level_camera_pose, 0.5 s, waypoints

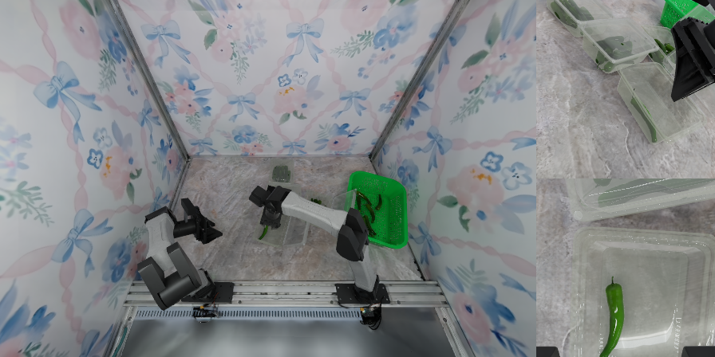R -3 792 358, -5 96 26, 97 12 -23, 26. L -219 758 331, 80 41 44, 59 -39 -71, 74. Camera 886, 0 78 62, 100 1 0
R499698339495596526597512477026 L445690333580541544559461429074

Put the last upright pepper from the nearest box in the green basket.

R498702342491597523596515475029
